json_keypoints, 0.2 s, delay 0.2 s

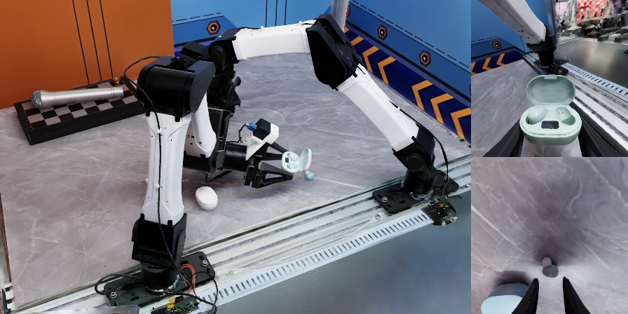R 412 15 38, 27 -1 -96, -4 -100 0, 27. L 133 -36 77, -46 -87 -15, -86 48 -16, 58. Camera -623 446 790, 71 -34 -61, -42 -91 0
{"right": {"points": [380.4, 17.0, 153.2, 413.4, 39.0, 37.5, 411.3, -8.2, 37.5]}, "left": {"points": [188.3, 69.2, 94.8, 99.3, -16.8, 70.3, 166.2, -54.5, 82.7]}}

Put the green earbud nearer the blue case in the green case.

{"right": {"points": [384.7, 18.6, 134.5, 417.3, 40.1, 18.5, 414.5, -7.9, 18.8]}, "left": {"points": [188.2, 69.2, 94.7, 103.9, -19.4, 71.1, 161.5, -51.8, 81.7]}}
